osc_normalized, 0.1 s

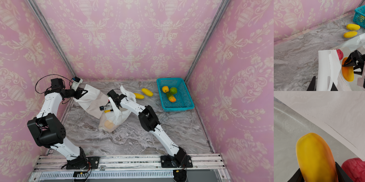R 388 170 31, 17 49 -86, 89 30 35, 48. L 435 336 218, 62 -55 -56, -60 -79 11, 17. Camera -110 -45 880, 63 -1 -77, -1 -100 0

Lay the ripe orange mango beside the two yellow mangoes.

[-0.013, -0.029, 0.087, 0.010, 0.011, -0.056, 0.09, -0.001, -0.011, 0.005, -0.005, -0.005, -0.011, 0.73]
